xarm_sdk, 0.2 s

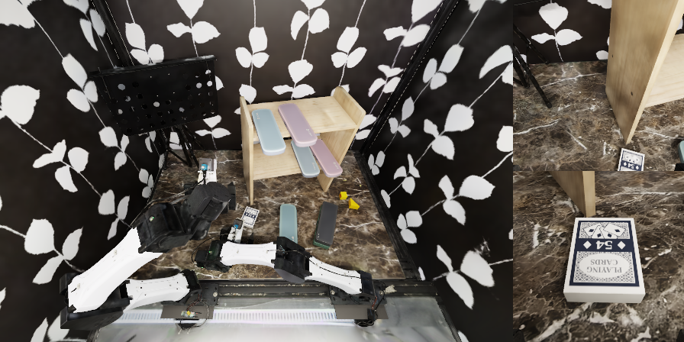R 225 129 38, 84 -29 -46, -34 -94 -2, 93. L 215 188 389, 90 -7 -44, -7 -100 1, 88. Camera -138 79 887, 64 -2 -77, -1 -100 1
right.set_servo_cartesian([225.2, 128.8, 37.8, -177.8, -62.5, -21.8])
right.set_gripper_position(836)
left.set_servo_cartesian([215.0, 188.0, 389.0, 179.0, -63.8, -3.0])
left.set_gripper_position(792)

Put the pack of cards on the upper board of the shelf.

right.set_servo_cartesian([226.6, 125.1, 33.6, -179.8, -61.7, -20.7])
right.set_gripper_position(848)
left.set_servo_cartesian([214.8, 188.3, 388.8, 179.2, -63.8, -3.3])
left.set_gripper_position(795)
